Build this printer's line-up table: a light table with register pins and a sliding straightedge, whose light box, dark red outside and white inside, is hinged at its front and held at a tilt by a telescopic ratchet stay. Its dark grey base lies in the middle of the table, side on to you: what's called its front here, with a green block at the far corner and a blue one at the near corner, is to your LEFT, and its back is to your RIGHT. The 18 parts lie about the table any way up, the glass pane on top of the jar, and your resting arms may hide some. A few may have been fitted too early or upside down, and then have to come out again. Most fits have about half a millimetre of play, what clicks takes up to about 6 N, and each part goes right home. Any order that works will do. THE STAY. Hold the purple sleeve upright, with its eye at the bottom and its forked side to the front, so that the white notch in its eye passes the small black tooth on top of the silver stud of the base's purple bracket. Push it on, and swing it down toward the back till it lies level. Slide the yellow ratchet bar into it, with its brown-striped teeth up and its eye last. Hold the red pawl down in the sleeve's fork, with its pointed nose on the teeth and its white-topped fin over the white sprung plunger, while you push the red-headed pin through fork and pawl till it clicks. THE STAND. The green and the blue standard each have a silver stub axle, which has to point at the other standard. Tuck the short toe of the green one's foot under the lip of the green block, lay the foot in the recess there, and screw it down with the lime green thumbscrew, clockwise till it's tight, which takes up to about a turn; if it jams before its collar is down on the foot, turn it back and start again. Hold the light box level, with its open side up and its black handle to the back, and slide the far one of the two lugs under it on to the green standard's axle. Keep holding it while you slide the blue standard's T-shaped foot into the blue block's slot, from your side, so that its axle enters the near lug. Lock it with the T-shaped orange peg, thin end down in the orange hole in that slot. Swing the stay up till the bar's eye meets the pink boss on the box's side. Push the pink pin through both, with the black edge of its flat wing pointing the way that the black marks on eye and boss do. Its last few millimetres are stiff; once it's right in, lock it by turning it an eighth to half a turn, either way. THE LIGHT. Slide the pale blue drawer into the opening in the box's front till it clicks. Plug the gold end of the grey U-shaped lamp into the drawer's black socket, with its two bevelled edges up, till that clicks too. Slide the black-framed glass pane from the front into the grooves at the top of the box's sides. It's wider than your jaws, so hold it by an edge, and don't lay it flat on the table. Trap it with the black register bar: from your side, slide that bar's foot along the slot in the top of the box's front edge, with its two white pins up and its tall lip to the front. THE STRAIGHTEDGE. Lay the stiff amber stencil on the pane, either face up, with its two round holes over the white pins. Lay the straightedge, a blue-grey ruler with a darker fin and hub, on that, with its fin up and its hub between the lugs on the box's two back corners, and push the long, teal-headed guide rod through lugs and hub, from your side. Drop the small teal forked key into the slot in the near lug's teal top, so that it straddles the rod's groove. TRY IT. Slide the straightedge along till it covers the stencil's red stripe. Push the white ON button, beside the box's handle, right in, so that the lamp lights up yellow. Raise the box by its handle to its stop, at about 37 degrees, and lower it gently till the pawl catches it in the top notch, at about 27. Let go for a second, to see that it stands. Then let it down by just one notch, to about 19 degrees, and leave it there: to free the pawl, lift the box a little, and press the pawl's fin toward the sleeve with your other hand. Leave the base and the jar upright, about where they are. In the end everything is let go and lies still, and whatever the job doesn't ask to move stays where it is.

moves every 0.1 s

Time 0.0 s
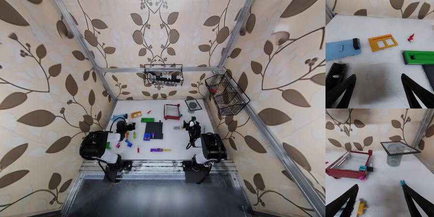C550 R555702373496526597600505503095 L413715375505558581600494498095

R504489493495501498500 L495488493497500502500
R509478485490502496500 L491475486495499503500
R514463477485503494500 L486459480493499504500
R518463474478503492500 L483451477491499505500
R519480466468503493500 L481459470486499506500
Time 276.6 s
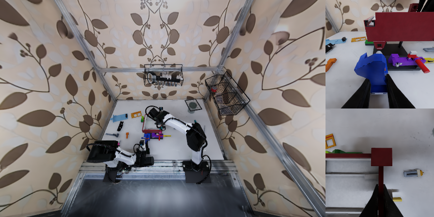C550 R490692365503586550600499495008 L457711327502528596600500498031

R498507502498499497493
R498508502498499497493
R498508502498499497493
R498508502498500497493
R499507501498500497493
R500506500499500497493
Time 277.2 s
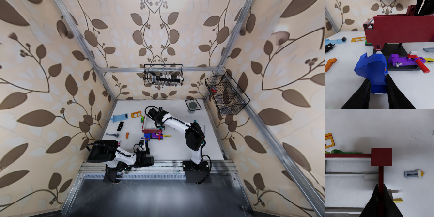C550 R489694366504587549600498495008 L457711327502528596600500498031

R501503499
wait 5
R500501500
R500503500
R500503500
R500503500
R500503500
R500503500
R500503500
R500503500
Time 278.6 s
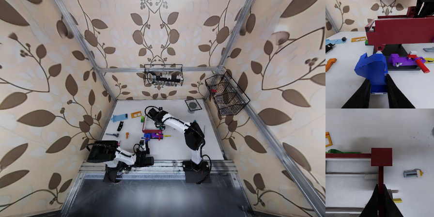C550 R489694366506587549600496495008 L457711327502528596600500498031

R501503500
R501503499
R501503499
R501501499
hold
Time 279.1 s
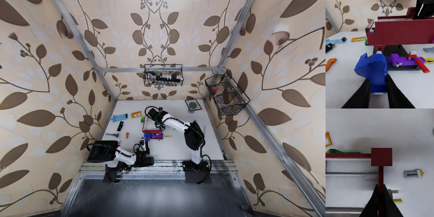C550 R490695366506587549600496495008 L457711327502528596600500498031

hold
R501500501
R501500502
R501500503
R501499503499500499493
R500499504
R500497504
R500497504
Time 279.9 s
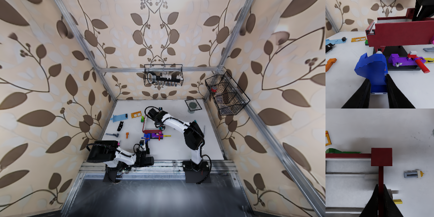C550 R489695366506587549600495496008 L457711327502528596600500498031

R500497503
R500497503
R501497503
R501497503
R501497502
R501497502
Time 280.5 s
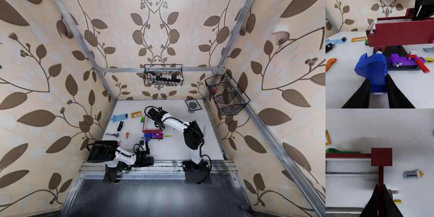C550 R489695367506587549600495497008 L457711327502528596600500498031

R501498502
R500498501
R500498501
R500498501
R500498501
R500498501
R500498501
R500498501
R500498501
R500498501
R500498501
R500498501
R500498501
R500498501
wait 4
R500497504502501501493
R500496507503502501493
R500497510502502501493
R500497512
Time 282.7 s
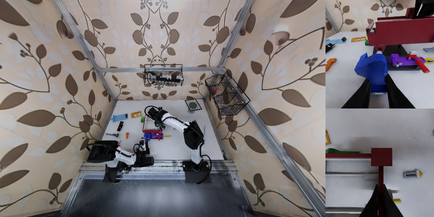C550 R490695367506588548600495497008 L457711327502528596600500498031

R500498512
R500499512503501501493
R500499512503501501493
R500499512503501501493
R500499512504501501493
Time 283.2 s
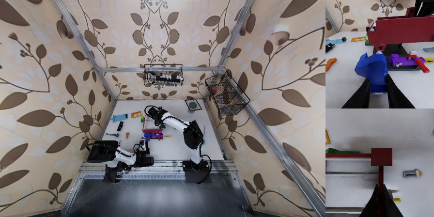C550 R490694367506588547600494497008 L457711327502528596600500498031

R500499512504501501493
R500499511504502501493
R499500510504502501493
R499499510504502502493
R499500510504502502493
R500497509506504502493
R500494509508506503493
R499495506511508503493
R498496504513509503493
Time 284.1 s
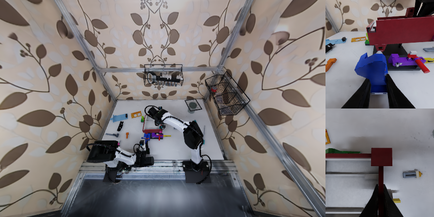C550 R489695367507588547600494497008 L457711327502528596600500498031

R500495509511506503493
R503492515508502503493
R504490518503501504493
R503489520500501504493
R501489514503505504493
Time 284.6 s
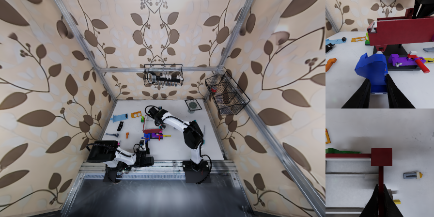C550 R490695368505589546600494499008 L457711327502528596600500498031

R499491508507509503493
R499494506512510503493
R499495506515511503493
R501494511513507503493
R503492516510504503493
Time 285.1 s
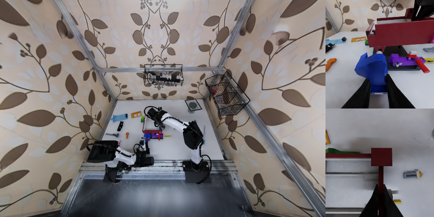C550 R489695367507587549600493497008 L457711327502528596600500498031

R504492518507503504493
R504490520504502504493
R503489521501503504493
R502490518504505504493
R501492513509508503493
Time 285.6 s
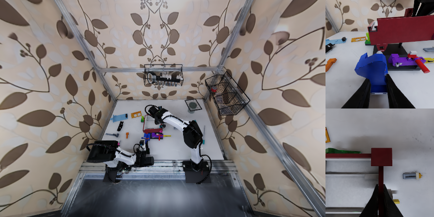C550 R490695368505589545600494500008 L457711327502528596600500498031

R501493512511509504493
R501493512511509504493
R501493513511508503493
R501492513510508503493
R501492514510508503493
R501492514510508503493
R501492513511508503493
R501492513511508503493
R501492514510508503493
R503491510512508503493
R504490506513509503493
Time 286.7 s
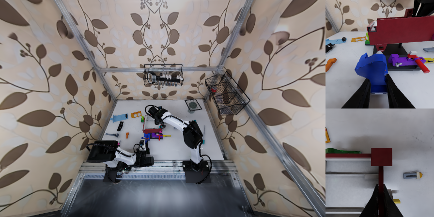C550 R489695368505589546600494499008 L457711327502528596600500498031

R504492504515511503493
R503492502516512503493
R505491508512509504493
R506490514508505505493
R507488517503505505493
